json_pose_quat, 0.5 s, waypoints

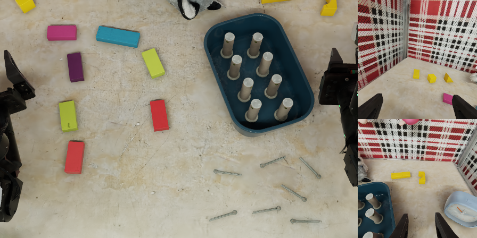R 381 -283 161, 93 -9 -36, -6 -99 8, 34. L 365 344 150, 94 33 -2, 33 -94 8, 90. Camera -2 0 853, 36 0 -93, 0 -100 0
{"right": {"position": [0.381, -0.283, 0.161], "rotation": [0.051, 0.825, -0.004, 0.563], "gripper": 0.034}, "left": {"position": [0.365, 0.344, 0.150], "rotation": [0.089, -0.699, -0.146, -0.694], "gripper": 0.090}}

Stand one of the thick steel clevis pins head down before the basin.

{"right": {"position": [0.373, -0.208, 0.148], "rotation": [-0.018, 0.949, 0.103, 0.297], "gripper": 0.033}}
